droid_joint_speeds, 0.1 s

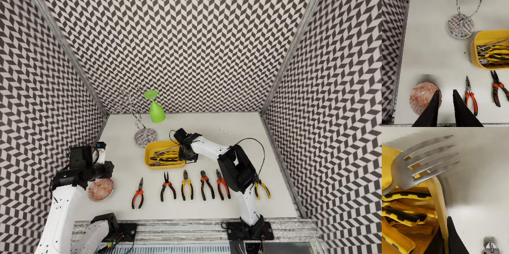R joints 40 118 89 -45 3 44, 354 -24 40, 23 12 -97, -7 -99 -14, 5. L joints 11 51 51 -56 7 9, 233 329 180, 56 0 -83, 1 -100 0, 23. Camera -106 -51 869, 64 0 -77, -1 -100 -1

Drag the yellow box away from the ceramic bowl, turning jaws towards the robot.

[-0.38, -0.10, -0.02, -0.11, -0.21, -0.65, 1.00, 0.00, 0.00, 0.00, 0.00, 0.00, 0.00, 0.75]
